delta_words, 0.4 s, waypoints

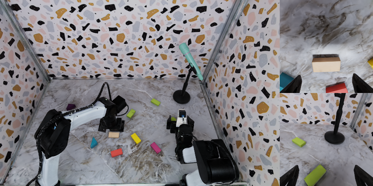R 238 790 484, 10 25 96, 99 -9 -8, 94. L -126 841 427, 2 100 3, 100 -2 -3, 83. Camera 897, 2 77 64, 100 -3 0

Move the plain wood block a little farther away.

L left 2 down 34 near 8 tipnear 1 tipleft 1 close 1
